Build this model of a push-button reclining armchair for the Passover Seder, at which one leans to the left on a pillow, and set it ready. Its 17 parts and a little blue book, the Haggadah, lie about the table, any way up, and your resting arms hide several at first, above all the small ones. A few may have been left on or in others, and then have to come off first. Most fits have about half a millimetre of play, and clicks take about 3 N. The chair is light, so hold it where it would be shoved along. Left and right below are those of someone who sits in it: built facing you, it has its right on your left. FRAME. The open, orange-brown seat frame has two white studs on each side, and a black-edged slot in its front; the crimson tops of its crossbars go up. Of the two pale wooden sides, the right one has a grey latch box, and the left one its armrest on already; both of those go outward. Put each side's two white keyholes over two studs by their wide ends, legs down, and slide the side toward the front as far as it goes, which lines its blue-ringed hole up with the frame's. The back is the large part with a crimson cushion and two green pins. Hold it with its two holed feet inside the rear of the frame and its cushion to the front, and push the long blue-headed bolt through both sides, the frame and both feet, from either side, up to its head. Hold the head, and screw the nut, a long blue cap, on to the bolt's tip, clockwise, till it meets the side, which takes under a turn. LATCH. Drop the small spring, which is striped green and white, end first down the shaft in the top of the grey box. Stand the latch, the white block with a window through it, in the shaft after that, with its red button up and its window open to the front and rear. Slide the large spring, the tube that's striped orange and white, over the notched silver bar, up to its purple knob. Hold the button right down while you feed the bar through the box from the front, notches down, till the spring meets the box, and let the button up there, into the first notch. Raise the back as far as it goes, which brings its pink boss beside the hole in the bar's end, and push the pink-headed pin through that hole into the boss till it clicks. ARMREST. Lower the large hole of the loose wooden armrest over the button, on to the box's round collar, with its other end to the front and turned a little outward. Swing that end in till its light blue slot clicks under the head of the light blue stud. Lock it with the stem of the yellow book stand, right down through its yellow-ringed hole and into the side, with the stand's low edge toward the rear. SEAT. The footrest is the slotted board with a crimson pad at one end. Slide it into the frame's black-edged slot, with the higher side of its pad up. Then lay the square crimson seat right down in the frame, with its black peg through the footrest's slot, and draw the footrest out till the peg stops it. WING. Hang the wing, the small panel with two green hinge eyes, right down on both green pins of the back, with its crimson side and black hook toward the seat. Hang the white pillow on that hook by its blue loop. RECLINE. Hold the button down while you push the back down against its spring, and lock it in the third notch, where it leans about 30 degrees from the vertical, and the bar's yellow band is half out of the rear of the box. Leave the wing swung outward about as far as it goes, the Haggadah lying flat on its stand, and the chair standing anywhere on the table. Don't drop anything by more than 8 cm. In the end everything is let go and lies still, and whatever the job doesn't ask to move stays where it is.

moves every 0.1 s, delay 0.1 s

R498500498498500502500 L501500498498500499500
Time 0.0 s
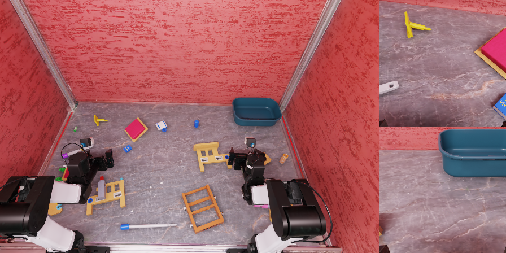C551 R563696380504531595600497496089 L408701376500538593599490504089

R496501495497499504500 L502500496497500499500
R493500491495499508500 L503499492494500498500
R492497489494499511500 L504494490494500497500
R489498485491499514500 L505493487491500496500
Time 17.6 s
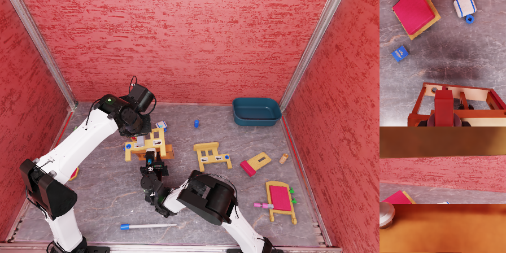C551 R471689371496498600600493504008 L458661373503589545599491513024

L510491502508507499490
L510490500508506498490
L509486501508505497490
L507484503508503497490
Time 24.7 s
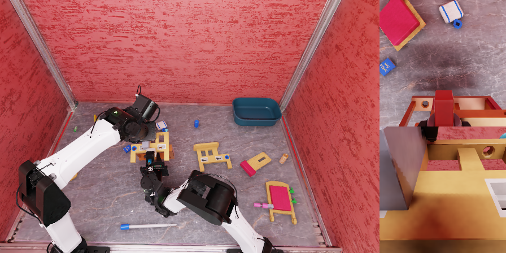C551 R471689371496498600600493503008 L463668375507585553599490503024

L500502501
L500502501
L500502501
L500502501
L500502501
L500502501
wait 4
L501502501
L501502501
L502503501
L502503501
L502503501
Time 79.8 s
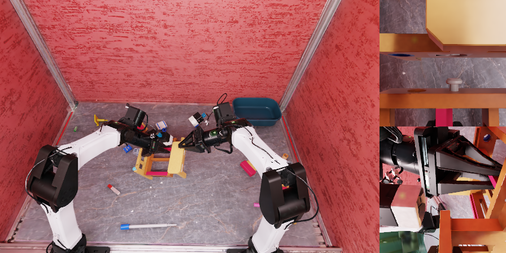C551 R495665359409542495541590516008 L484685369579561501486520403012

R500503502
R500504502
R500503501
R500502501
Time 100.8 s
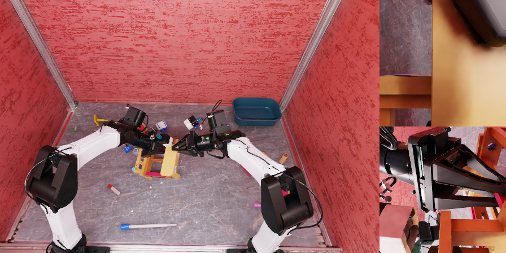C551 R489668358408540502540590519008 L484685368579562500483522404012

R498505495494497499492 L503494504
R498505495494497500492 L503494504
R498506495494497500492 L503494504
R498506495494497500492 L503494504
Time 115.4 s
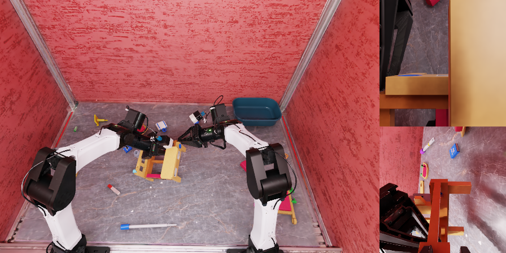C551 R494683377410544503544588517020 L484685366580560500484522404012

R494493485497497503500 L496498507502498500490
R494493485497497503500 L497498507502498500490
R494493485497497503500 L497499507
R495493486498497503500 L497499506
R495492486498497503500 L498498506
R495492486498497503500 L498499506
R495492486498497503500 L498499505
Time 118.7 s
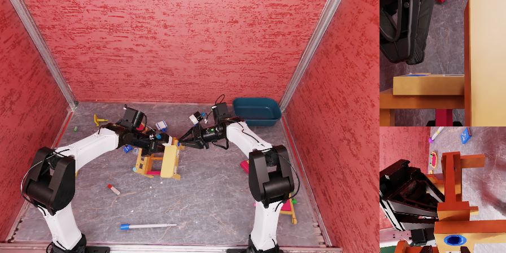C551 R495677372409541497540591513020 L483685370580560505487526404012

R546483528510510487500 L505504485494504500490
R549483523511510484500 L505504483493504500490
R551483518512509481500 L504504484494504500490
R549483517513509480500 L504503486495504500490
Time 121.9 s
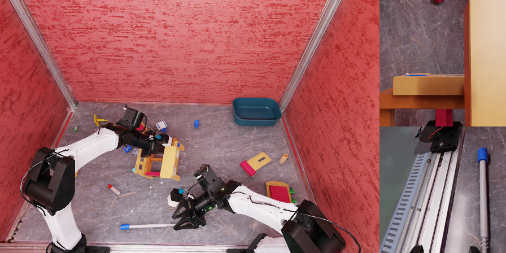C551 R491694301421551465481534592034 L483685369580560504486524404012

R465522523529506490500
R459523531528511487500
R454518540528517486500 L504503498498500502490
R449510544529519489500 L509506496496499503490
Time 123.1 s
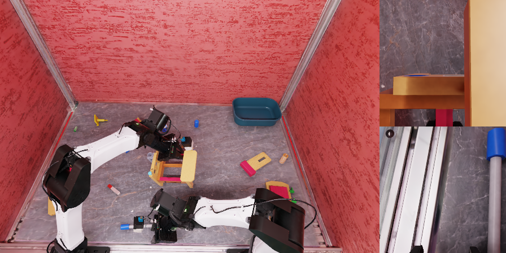C551 R473710295442580482486511598034 L498688364568573499487510401012

R478491539513510508500 L505529501490487518490
R479492539513510507500 L504526505492489516490
R481492534511509507500 L503528503494491513490
R487494528509507505500 L499530501494493511490
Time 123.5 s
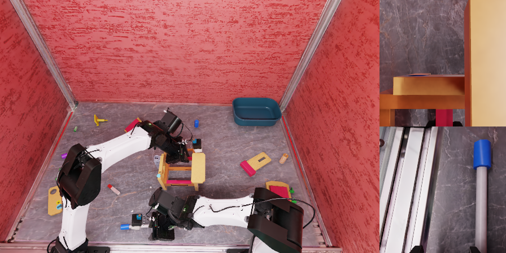C551 R470709298439579488488507599034 L503693362557582499495503400012

R492497520507505503500 L497529503495493510490
R496498512505503502500 L498528505496494509490
R498500506503502501500 L498522506497495508490
L498520506498497506490
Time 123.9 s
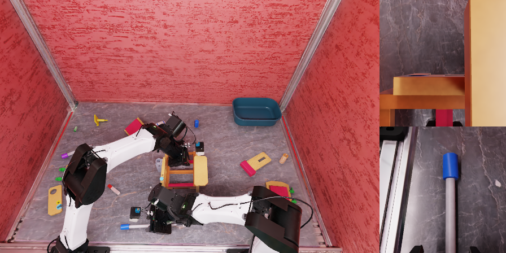C551 R467708304436577496494500600034 L504697362552585499499499400012

L497520506498497505490
R502502498 L497522505498497505490
R502502498 L497525505498497505490
R502502498 L496525505498498505490
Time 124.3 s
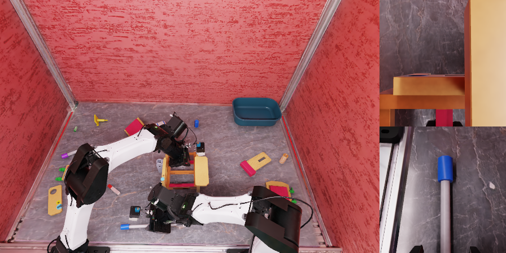C551 R467707305436577498494498600034 L504698362552586499500499400012

R502502498 L496524504498498505490
R502502498 L495523503498498505490
R502502498 L495523502498498505490
R502502498 L494522502498498506490
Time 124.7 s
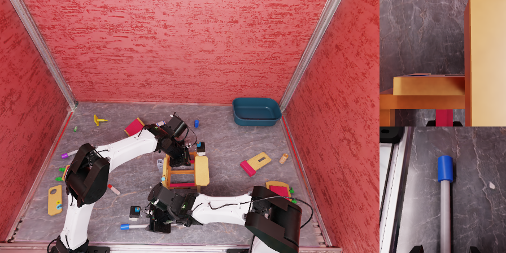C551 R467707305436577498494498600034 L505699362552585500500500400012

R502502498 L495521502498498506490
R502502498 L495518502498498505490
R502502498 L497511501498499503490
R502501498 L498504500
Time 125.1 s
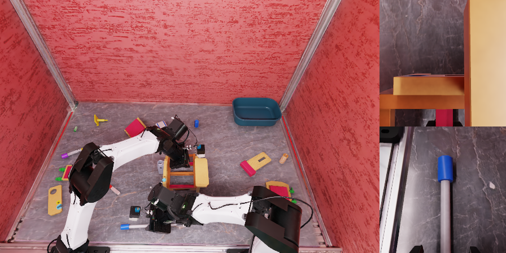C551 R467707305436577498494498600034 L504703363549587499501499400012

R502501498 L498504500
L498504500
L498504500
L498503500
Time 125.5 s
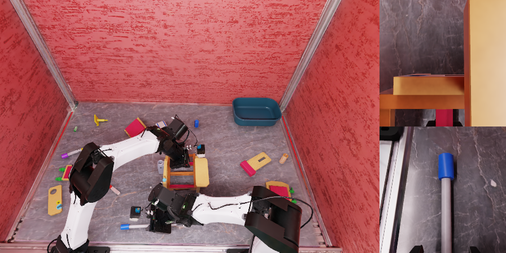C551 R468708305436577498494498600034 L504703363549587499501498400012

L498503499
L499503499
L499503499
L499503499
L499502499
L499502499
L499502499
L499502499
L499502499
L499502499
L499502499
L498502501
L496503503
L496503504
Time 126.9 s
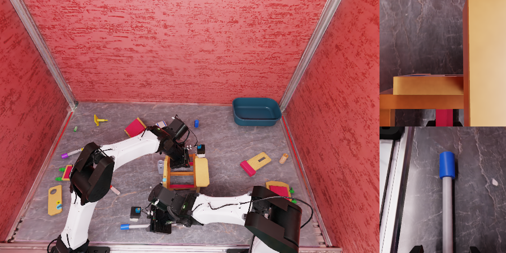C551 R468708305437577497494499600034 L504703363548587499502498400012

L497503505
L497503505
L497502505
L497502505
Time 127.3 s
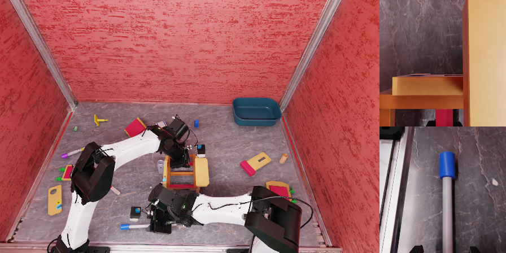C551 R468708305437577497494499600034 L504704363548588498501497400012

L497502505
L497502505
L497502504
L497502504
L497502504
L497502504
L497502504
L497502504
L497502504
L497502504
L498502504
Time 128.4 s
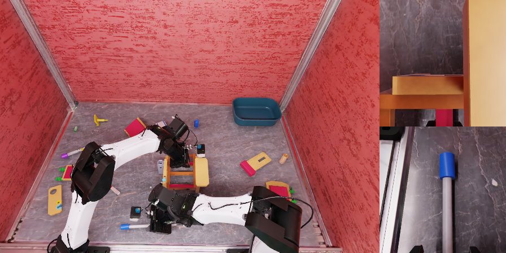C551 R468708305436577497494499600034 L504704363549587497500497400012

L498502504
L498502504
L499502502
L500502500
L501501499500500500490
L502501497
L502501497500501500518
L502501497500501500518
L502500497499500500515
L504493496
L507488494
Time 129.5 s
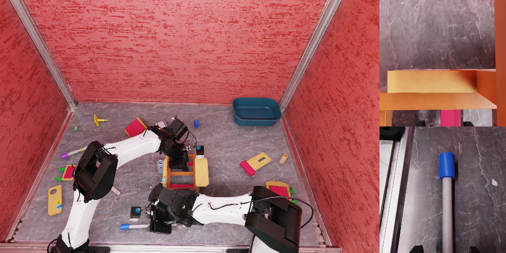C551 R468708305436577497494499600034 L502707364547588496500496400028

L507487494
L506487495
L505488496
L504488496
L503488497
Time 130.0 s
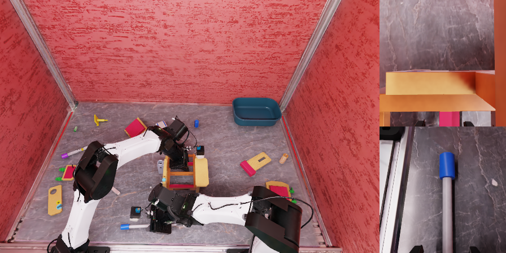C551 R468708305436577497494499600034 L503707363547588496500496400029

L502491498
L501496499
hold
L500502499
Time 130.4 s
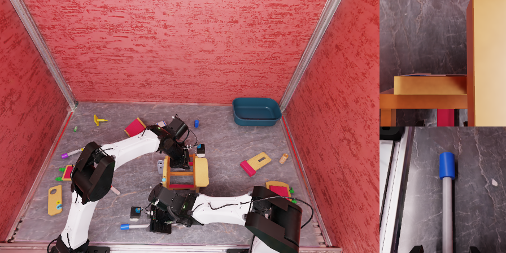C551 R468708305436577497494499600034 L504704363549587497500497400029

L500502499
L500502500
L500502500
L500502500
L500502500
L500502500
L500502500
L500502500
R494507500
R489512500
R488513501
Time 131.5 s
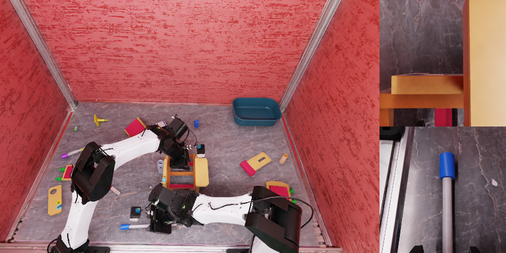C551 R468708305436577497494499600034 L504704363548587497500496400029

R486516501
R485513500
R483510500
R483508501
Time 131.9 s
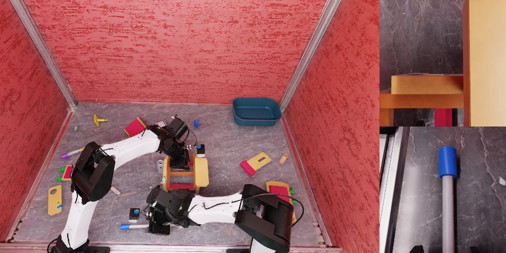C551 R466713304438578496494500600034 L504704363548587497500496400029

R484505503
R484505503
R484506503
R484508502
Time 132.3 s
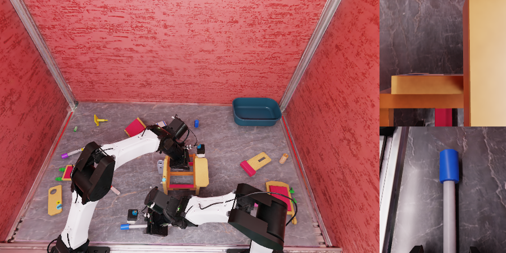C551 R465714304437578496494501600034 L504704363548587497500496400029

R487506503
R489504503
R490502504
R490501504
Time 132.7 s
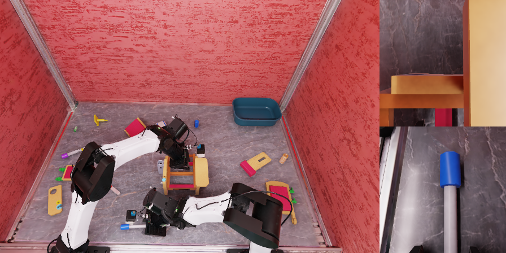C551 R463716304437578496494501600034 L504704363548587497500496400029

R491502503
R491502503
R493502503
R496502502
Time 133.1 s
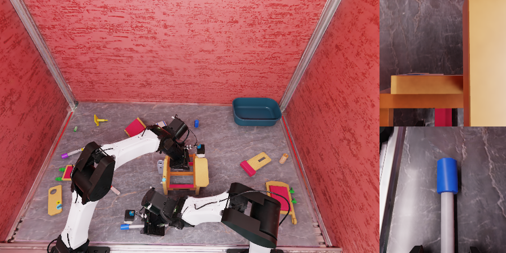C551 R461716305436577497494500600034 L504704363548587497500496400029

R498501501
hold
hold
R500500500500500500465
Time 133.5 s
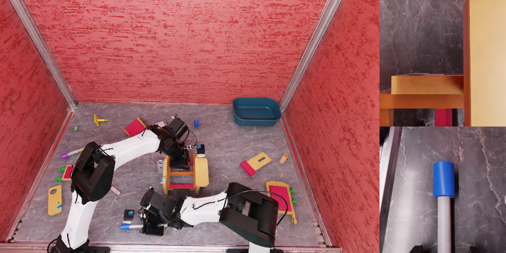C551 R461716305436577498495499600034 L504704363548587497500496400029

R500500500500500500465
R500500500500500500486
R500500500500500500490
R500500500499500500490
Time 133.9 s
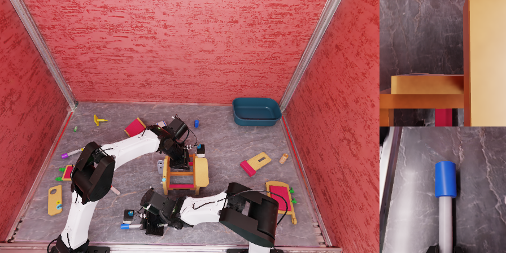C551 R461716305436577498495499600010 L504704363548587497500496400029

R500500500500500500490
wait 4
L495494501
L491487502
R500492500 L486477502
R501485500 L482466501
R501473502 L475451508502502496500
R501461505 L471436514503503493500
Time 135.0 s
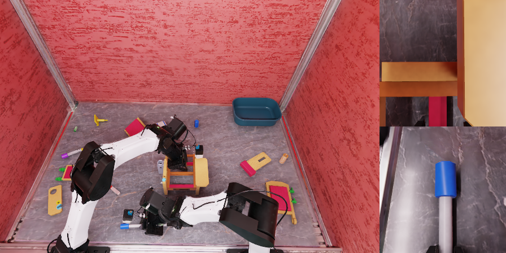C551 R460716305437577498495499600010 L501704362546589494500493400029

R501446509502500502490 L466424518505505490500
R501438512504500502490 L464419517505507488500
R506435515505500501490 L459422510504508487513
R510435518506500500490 L457427505502509487513
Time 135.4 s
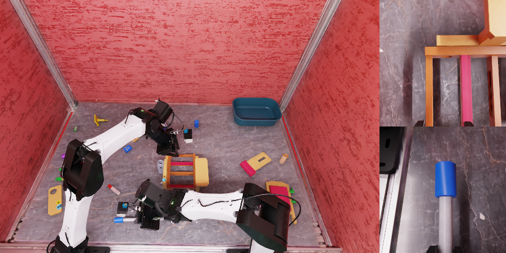C551 R458703307434576499495497600010 L492690370552585495499495400029

R515448525508501499490 L456438497501509487507
R518461531511501499490 L458447491500509487500
R520473535512501498490 L460458486498508488500
R519478539514501498490 L461463484499507486500
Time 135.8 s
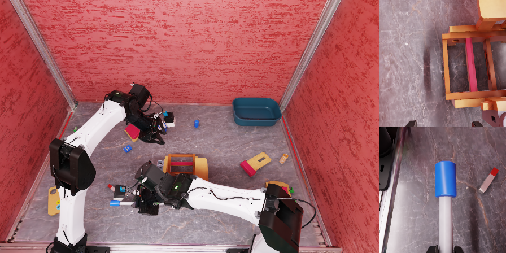C551 R457684314431572505497490599010 L479675376561579493494496400041

R517476541516501500490 L462465484500506484500
R514472542517501501490 L460469483500505484500
R511476529513500501490 L473472483501504487500
R511474530514500501490 L477480479500503487500
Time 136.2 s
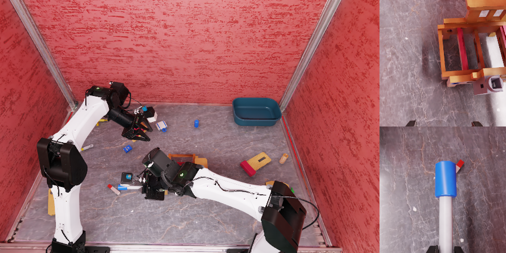C551 R462679328433573517500476597010 L464671377570570489491493401041

R512474533515500501490 L477487475500502486500
R514472540517501501490 L472493474499501484500
R512476531513501501490 L477488483501499487500
R512475530514501500490 L481486486503499487500
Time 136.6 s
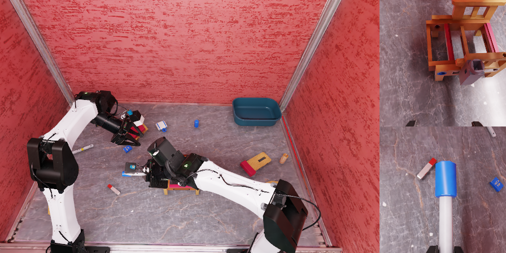C551 R465674339434570527501465594010 L455674372577562485490488401041

R512475532515501500490 L485486484503499487500
R514472540517502499490 L484489481503498487500
R512477532513502499490 L486486487503497490500
R512484534514502498490 L492485491504497491500
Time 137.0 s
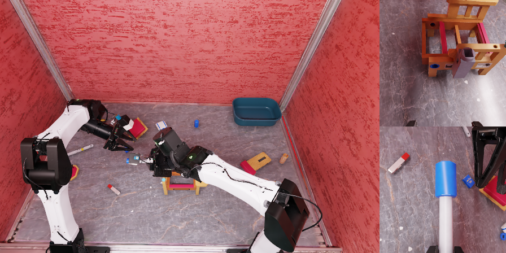C551 R468668348435566537502453588010 L449677369583553485492486401041

R513493536515502497490 L500485492505498492500
R513497537514503497490 L502487491505498492500
R512510534513503497490 L505487493504499494500
R509520525510502498490 L507485496505499496500
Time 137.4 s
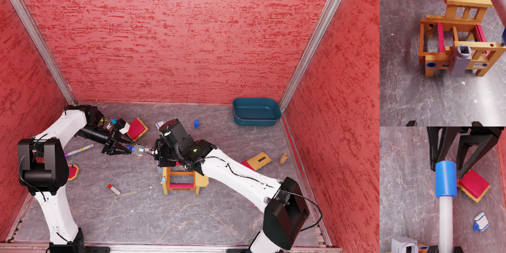C551 R472665358437563546504443582010 L448679367586549487493486401041

R507528517508501498490 L509484497505500497500
R505523512505501498490 L507483496504499497500
R505517511505501499490 L506482496503499497500
R504511511505501500490 L503482495502499497500
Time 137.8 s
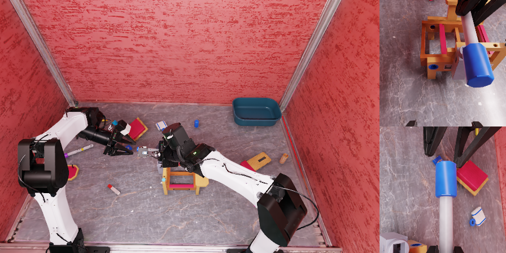C551 R473673362439562550502439579010 L449680367587548488493489401041

R506513510505501500490 L502481495501499497500
R507515509504501499490 L502481495
R506514508503501499490 L502482495
R506512507 L502484495
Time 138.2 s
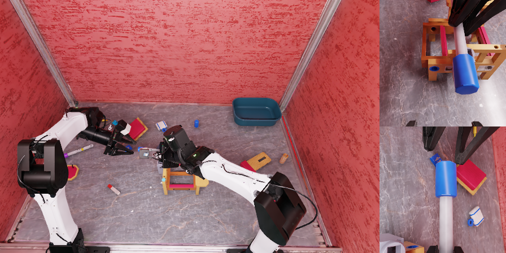C551 R474676363439560552503437577010 L450679367587547489493490401041

R506511507 L501488496
R507512506 L500494497
R507513506502501499490
R506511505
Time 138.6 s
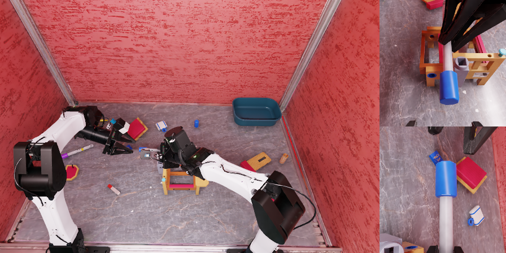C551 R474678364439560553503436577010 L450676365588546489493490401041

R505508504
R505506504 L500501502
R505505504 L500501502
R506506503 L500500502
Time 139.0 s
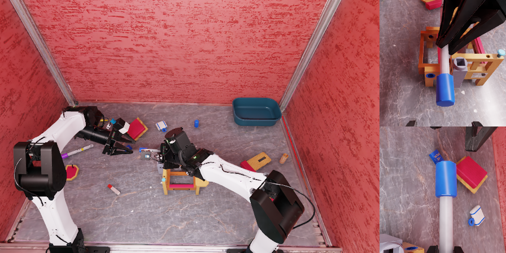C551 R474679365439559553503435576010 L450675365588546489493490401041

R505506502 L500501502
R503504501
hold
hold
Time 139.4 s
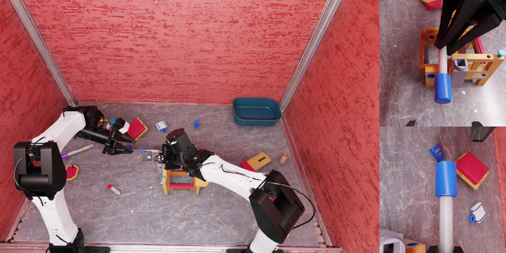C551 R476681365440560553503435576010 L450675365588546489493490401041

hold
hold
hold
hold
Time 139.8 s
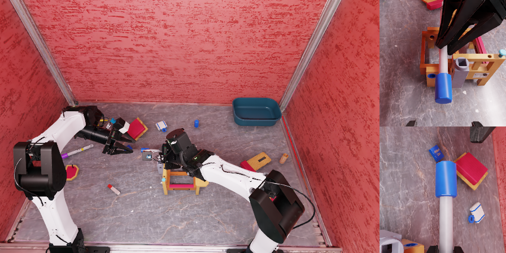C551 R476680365440559554503435576010 L450675366588546490493491401041

hold
L507505500
L514508500
L515509499
L515508498
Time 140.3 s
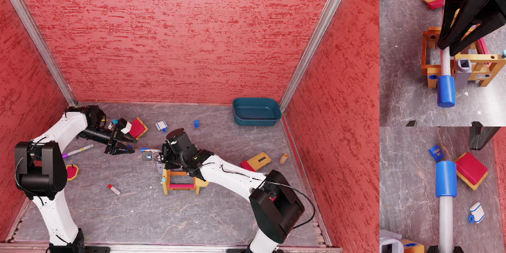C551 R476680365440559554503435576010 L451676366588546490493491401041

L511505500
L510503500
L510501499
L509500498
